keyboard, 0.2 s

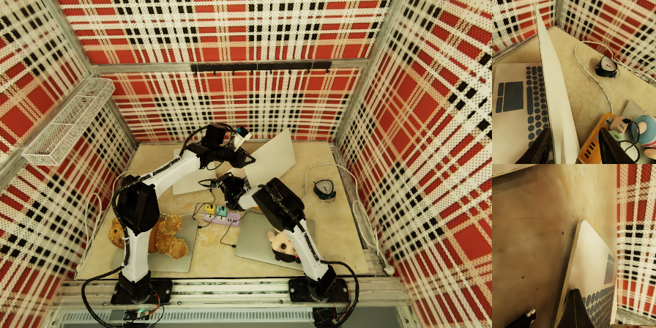R -59 850 597, 4 52 85, 21 -84 50, 0. L 2 649 574, 81 52 28, 47 -26 -84, 47. Camera 870, -1 77 64, 100 2 0

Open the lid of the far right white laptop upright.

L> d6 r2 s10 i1 e3 j2 x1
